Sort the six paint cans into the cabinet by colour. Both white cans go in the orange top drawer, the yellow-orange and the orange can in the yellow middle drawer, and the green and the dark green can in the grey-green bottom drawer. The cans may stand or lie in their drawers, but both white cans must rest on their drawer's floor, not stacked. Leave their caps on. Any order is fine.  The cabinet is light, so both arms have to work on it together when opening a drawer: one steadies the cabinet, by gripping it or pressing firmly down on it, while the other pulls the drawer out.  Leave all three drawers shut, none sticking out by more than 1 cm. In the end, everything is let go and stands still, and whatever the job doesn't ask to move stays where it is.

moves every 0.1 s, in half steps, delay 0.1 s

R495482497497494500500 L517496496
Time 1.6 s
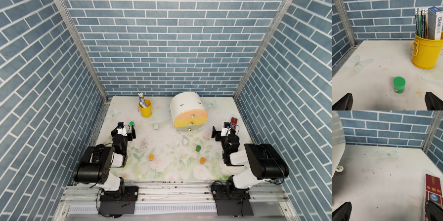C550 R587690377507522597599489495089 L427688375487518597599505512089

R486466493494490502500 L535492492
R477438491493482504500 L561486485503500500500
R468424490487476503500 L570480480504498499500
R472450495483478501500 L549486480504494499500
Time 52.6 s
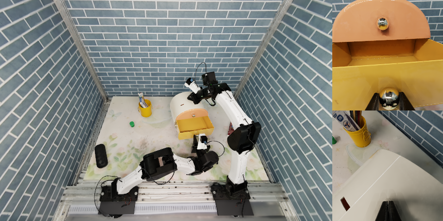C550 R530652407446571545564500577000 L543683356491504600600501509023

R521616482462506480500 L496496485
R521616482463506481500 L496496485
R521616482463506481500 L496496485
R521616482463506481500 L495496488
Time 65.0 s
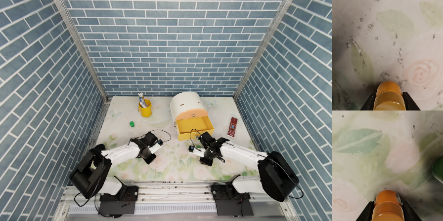C550 R553713328487599505539500592032 L471714332518597515566499425032

R502500499500500500492 L499500498500500500492
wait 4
R502480499500500500487 L500480500500500500486
R502462499 L500460500
R504438492 L507428505501504502490
R504418492504498505490 L519396516504506499490
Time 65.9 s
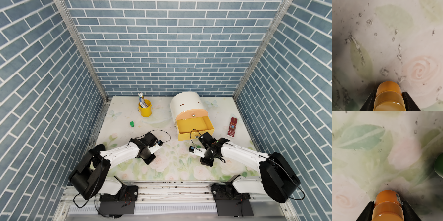C550 R554710326488599504539501592032 L471711331517598513566499425032

R512424480508498506490 L533388527509510498490
R523440465506496508490 L533396524508514501490
R532456452504494505490 L532410520505518506490
R523476459 L517440511502514506490
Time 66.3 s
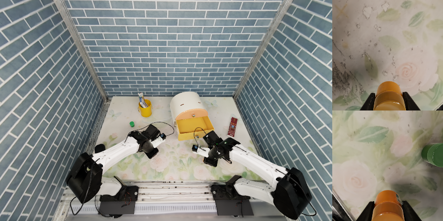C550 R556700323484598511537495593032 L478694336521596518561501421032

R530482464500494503490 L521444516504514507490
R535480470501494504490 L525444518505516509490
R544474471506492508490 L539426530508520506490
R529478478505490506490 L529440528510516505490
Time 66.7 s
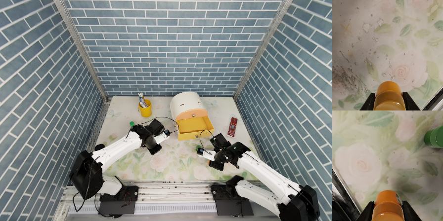C550 R562697319482597515537493593032 L483686339522596517555503417032

R531480490504486505490 L528442526508516506490
R535476504505484503490 L529444525508518509490
R544470515508486504490 L544430534511522509490
R526468515511484504490 L532444528511516507490
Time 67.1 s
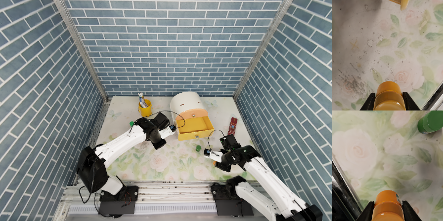C550 R570695318483597516537491593032 L490677343522596519548506413032

R524460529514478504490 L530446527511518507490
R530454545517476504490 L532448528511518509490
R546448561519480504490 L548436538513522510490
R528458549517480504490 L536450530511518507490
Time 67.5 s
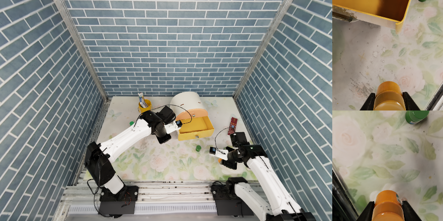C550 R577691323483596521533486593032 L497669348523595522541511409032

R527458551517476501490 L534456528512520508490
R529456556520476499490 L539460530512522511490
R544448570523480499490 L558452540516526510490
R529458556518484500490 L541464530512520508490
